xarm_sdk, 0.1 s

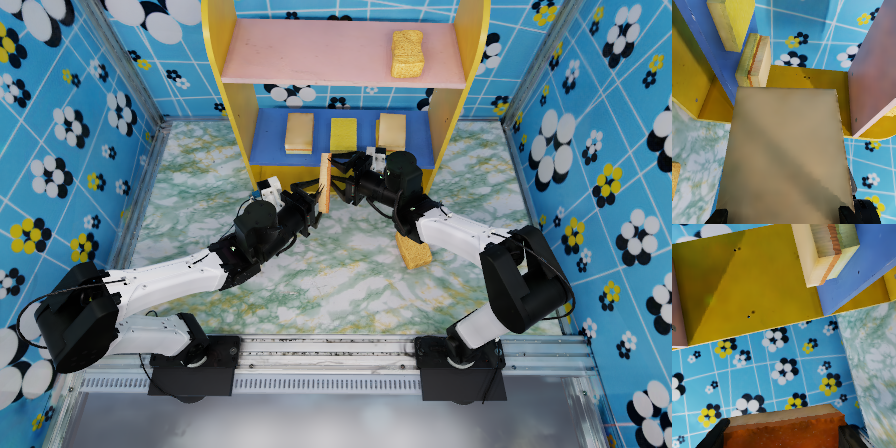R 356 -7 245, 52 84 -13, -23 -1 -97, 59. L 288 10 253, 77 -63 -10, 12 -2 99, 56. Camera -151 -25 899, 49 1 -87, 0 -100 0
right.set_servo_cartesian([356.0, -6.7, 245.1, -97.6, 10.8, -33.2])
right.set_gripper_position(528)
left.set_servo_cartesian([287.8, 9.8, 253.3, 95.9, 3.5, 51.4])
left.set_gripper_position(502)

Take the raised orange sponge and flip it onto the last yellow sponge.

right.set_servo_cartesian([355.7, -6.5, 243.0, -98.1, 11.0, -33.2])
right.set_gripper_position(432)
left.set_servo_cartesian([287.9, 9.8, 253.3, 95.9, 3.4, 51.3])
left.set_gripper_position(387)
